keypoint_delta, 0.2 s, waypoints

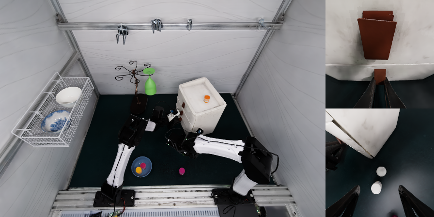R 158 782 379, 25 82 51, 77 15 -62, 80. L 115 843 598, 91 32 26, 27 1 -96, 15. Camera 879, 0 76 64, 100 0 0

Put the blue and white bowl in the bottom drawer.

R502508501507499503513494496 L506506501500498500504498492
